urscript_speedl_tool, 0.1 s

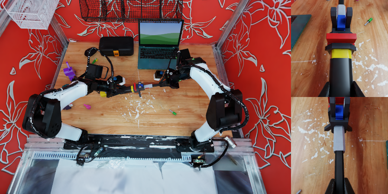R 93 718 449, -64 77 6, -9 -15 98, 12. L -119 750 433, 83 54 14, 10 12 -99, 33. Camera 869, 1 89 46, 100 -1 0

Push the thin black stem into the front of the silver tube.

speedl(in_tool([0.008, -0.004, 0.013, -0.06, 0.10, 0.06]), a=5) # right
rq_move(254) # right
speedl(in_tool([-0.001, -0.009, -0.005, 0.00, 0.00, 0.00]), a=5) # left
rq_move(200) # left
